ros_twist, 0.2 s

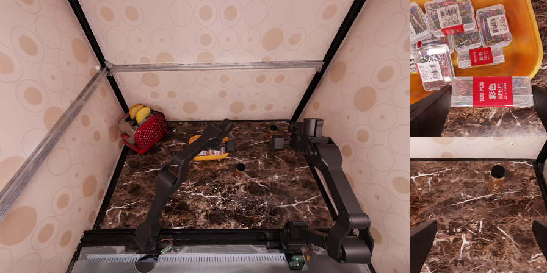R 350 -312 285, 76 -2 -65, -1 -100 1, 86. L 416 -7 129, 40 -7 -92, -15 -99 1, 64. Camera -124 55 876, 64 0 -77, -1 -100 -1

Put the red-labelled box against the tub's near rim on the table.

right_twist: {linear: {x: 0.000, y: 0.000, z: 0.000}, angular: {x: 0.00, y: 0.00, z: 0.00}}
right_gripper: {position: 0.086}
left_twist: {linear: {x: -0.084, y: -0.054, z: -0.005}, angular: {x: -0.10, y: -0.18, z: -0.82}}
left_gripper: {position: 0.053}
